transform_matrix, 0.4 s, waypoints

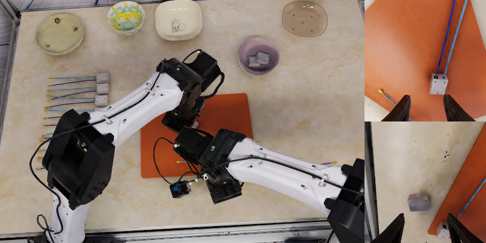R 164 -48 47, -2 -4 -100, 94 33 -3, 62. L 317 38 57, 2 -1 -100, 88 -48 2, 42. Camera 6 12 853, 37 4 -93, 1 -100 -4
right matrix: -0.327 0.945 -0.019 0.164 0.944 0.326 -0.042 -0.048 -0.033 -0.032 -0.999 0.047; gripper: 0.062
left matrix: 0.475 0.880 0.020 0.317 0.880 -0.475 -0.014 0.038 -0.003 0.024 -1.000 0.057; gripper: 0.042

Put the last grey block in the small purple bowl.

right matrix: -0.416 0.909 0.000 0.154 0.909 0.416 -0.015 -0.049 -0.014 -0.007 -1.000 0.056; gripper: 0.063
left matrix: 0.537 0.844 -0.010 0.320 0.844 -0.537 0.004 0.018 -0.002 -0.010 -1.000 0.046; gripper: 0.043
